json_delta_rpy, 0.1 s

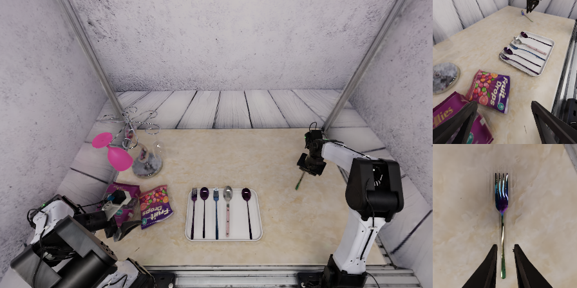R 432 -362 48, 21 -19 -96, -59 -80 3, 27. L 199 355 151, 46 -68 -57, -82 -57 0, 84. Camera -60 63 800, 66 0 -75, 0 -100 -1

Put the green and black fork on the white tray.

{"right": {"rotation": {"roll": 0.0, "pitch": 0.0, "yaw": -0.1}}, "left": {"grip": 0.90}}
